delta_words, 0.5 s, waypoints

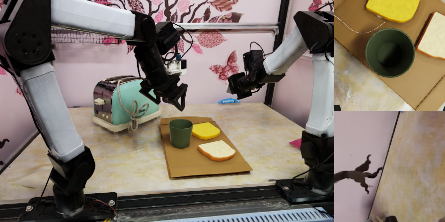R 273 251 958, -29 46 84, 31 87 -38, 0. L 6 211 656, 32 88 36, 74 0 -67, 91. Camera 399, 0 34 94, 100 0 0

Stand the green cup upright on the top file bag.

done
